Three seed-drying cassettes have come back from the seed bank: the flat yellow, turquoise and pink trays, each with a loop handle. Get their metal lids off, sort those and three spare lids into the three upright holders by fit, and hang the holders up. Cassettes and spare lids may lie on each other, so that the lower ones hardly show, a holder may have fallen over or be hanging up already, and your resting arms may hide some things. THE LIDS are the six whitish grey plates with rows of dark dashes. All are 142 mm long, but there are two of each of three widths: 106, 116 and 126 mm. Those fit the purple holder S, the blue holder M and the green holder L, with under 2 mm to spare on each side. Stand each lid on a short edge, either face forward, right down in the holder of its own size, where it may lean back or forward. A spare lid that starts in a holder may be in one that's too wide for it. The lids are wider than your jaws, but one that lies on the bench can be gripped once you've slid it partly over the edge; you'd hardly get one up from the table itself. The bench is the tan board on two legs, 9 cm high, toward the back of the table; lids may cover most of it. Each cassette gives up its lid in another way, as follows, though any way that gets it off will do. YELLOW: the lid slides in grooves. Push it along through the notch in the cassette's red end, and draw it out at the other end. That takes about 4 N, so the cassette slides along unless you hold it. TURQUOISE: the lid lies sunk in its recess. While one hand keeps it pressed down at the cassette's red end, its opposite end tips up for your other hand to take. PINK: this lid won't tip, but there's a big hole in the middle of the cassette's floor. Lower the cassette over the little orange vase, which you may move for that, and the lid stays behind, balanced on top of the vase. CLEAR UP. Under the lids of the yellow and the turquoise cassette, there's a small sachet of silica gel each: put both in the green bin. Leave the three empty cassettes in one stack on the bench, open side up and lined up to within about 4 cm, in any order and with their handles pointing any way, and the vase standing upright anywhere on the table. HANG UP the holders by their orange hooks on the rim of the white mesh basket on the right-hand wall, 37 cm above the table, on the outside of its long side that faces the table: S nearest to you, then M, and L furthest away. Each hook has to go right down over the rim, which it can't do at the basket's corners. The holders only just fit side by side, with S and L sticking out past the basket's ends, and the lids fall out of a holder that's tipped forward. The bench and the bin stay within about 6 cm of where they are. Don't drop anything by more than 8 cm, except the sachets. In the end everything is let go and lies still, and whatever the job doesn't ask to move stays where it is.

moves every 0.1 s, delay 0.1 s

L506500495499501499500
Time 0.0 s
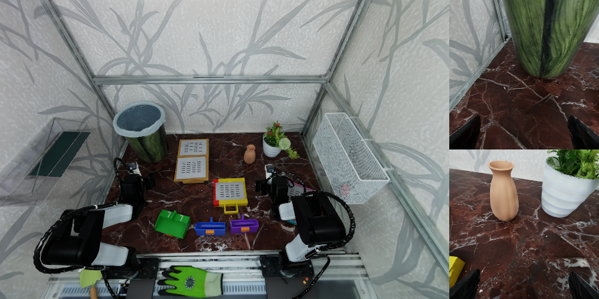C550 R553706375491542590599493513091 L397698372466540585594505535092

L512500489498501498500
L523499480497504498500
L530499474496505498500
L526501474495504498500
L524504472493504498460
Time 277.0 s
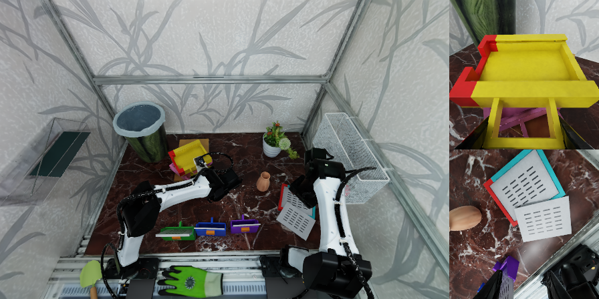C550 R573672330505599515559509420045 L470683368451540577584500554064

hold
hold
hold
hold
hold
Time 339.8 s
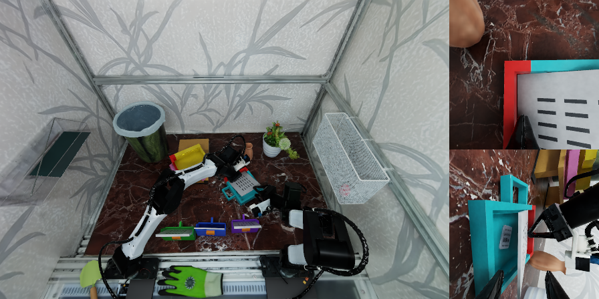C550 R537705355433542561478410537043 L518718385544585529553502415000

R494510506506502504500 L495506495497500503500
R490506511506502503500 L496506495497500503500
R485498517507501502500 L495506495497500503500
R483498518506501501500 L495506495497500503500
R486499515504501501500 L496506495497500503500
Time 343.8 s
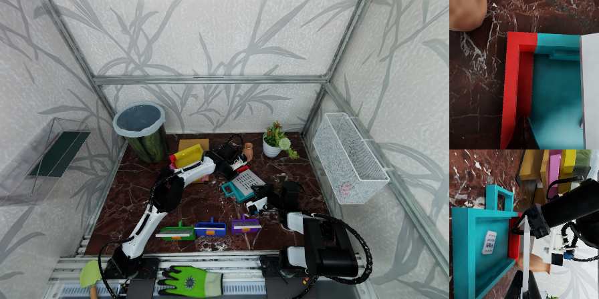C550 R533698356433535565481407530004 L514720386541588525551500414000

R502491493 L503493502
R501491494 L502493501
R500492496 L502493501
R499493498 L502493501
R498493499 L502493501
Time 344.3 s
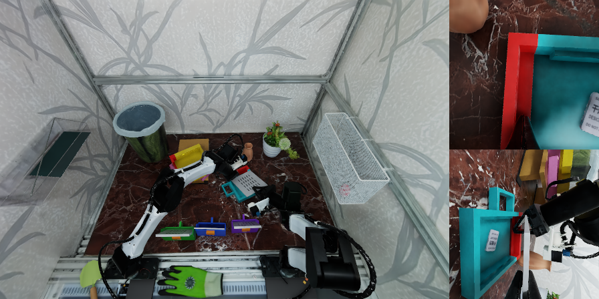C550 R534697354433536565481407533004 L514720386541588525551500414000

R498492500 L502494501
R498491500502498500497 L502494502
R499491501503499500497 L502494502
R500493502 L501494501
R500496502 L502494500
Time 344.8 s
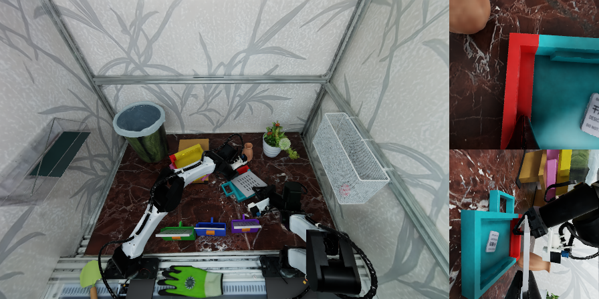C550 R534696353432536564481407532004 L514720387541588525552500414000

R500498502 L502494499
L502494499
L502495499
L502495499
L502495499
L502495499
L502495499
L502495499
L502491499
L501487500
L500477501
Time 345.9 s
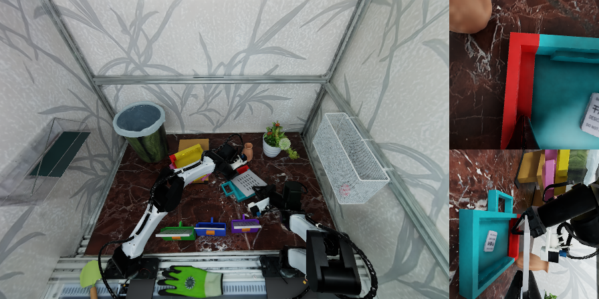C550 R534695354432535564481407531004 L514720387541588525552500414000

L500468502
R501501499497501499497 L500465502
R502501498495502498497 L500466502502500499500
R502498492489504496497 L498476500
R501495486484506495497 L497484499
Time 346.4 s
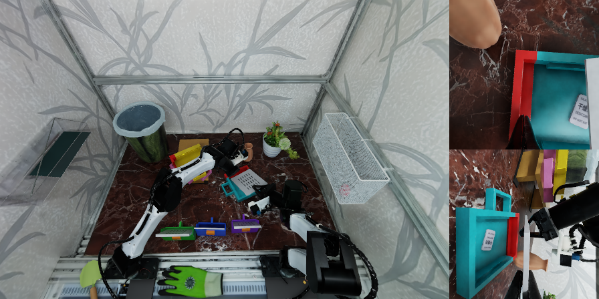C550 R534694354433536564481407532004 L514712388541587526552501414000

R495494479478508494497 L497485492501500501500
R491499473472510494497 L498483486
R487505469469511494497 L495483473502502502540
R486508469468512494497 L492485463502503503540
R491511473471512494497 L496487464502504503540
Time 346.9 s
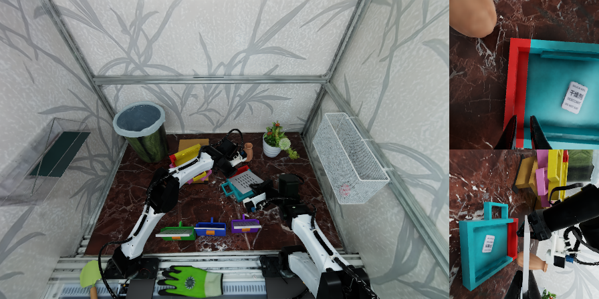C550 R528684349438550560478415547004 L511711383539589523551500414027

R489508475474512494497 L493490466502505502540
R486501477477512494497 L488494466501506501540
R483496481481510495497 L484499465500506501525
R481491484483510495497 L484501470500505500509
R479489485484511494497 L485503475500505500500
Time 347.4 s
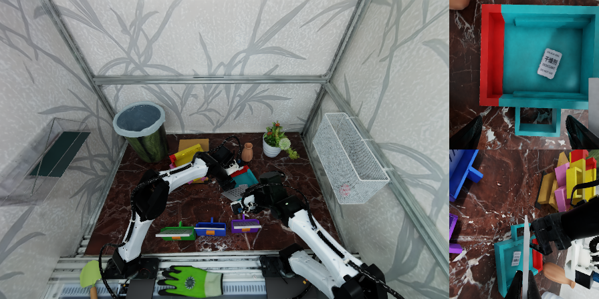C550 R518683338445570545476435572004 L505708370536591521548502412089

R480489485486510494497 L485505479499504500500
R479490482486510494497 L491504485499504500500
R479492481485511494497 L496503491
R480494480486510494497 L499502494
R481497477484510492497 L498501495
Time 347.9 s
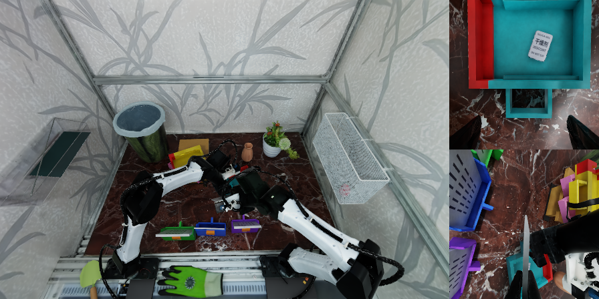C550 R505677332450580535476449583004 L501709365536591520545502411090

R482500473483510490497 L498501495
R483500473483510490497 L498501495
R488502474485508489497 L499500496
R495504476486507489497 L499498498
R499505479488506489497 L500498499
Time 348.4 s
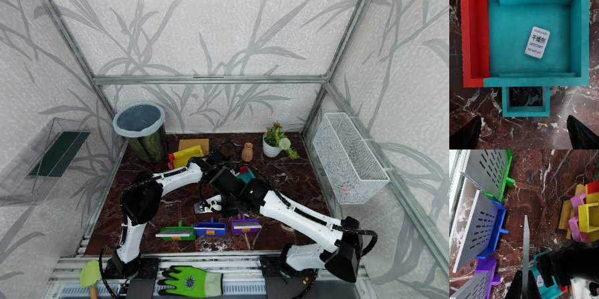C550 R492673323457587523479465591004 L501710364536591519544501410090

R501505481490505490497
R503505483492504491497
R505505486493503491497
R505506488494502491497
R505506489495501491497
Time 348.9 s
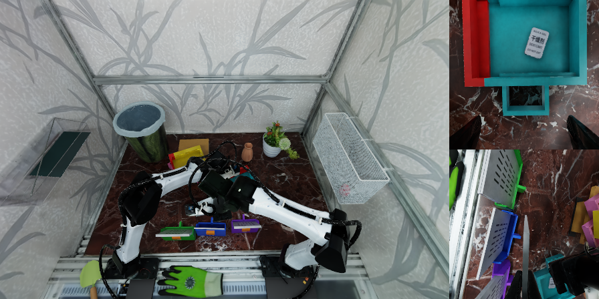C550 R488672318462591516481475595004 L501709364537591519544501410090

R504506488495501491497
R504505488495500491497
R505505490495500491497
R508505492496500492497
R510506492497500493497
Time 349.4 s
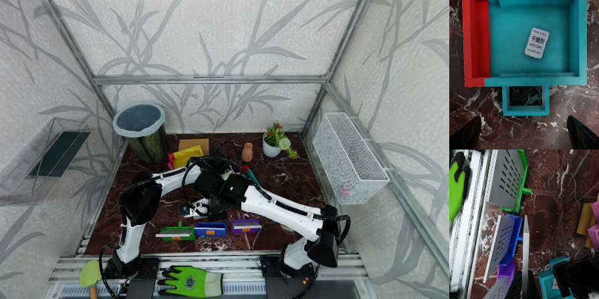C550 R485672316466593512480480596004 L501709364537591519544501410090

R511506492497500494497
R510506493498500494497
R510505493498500495497
R509505493498500495497
R508505494498500495497
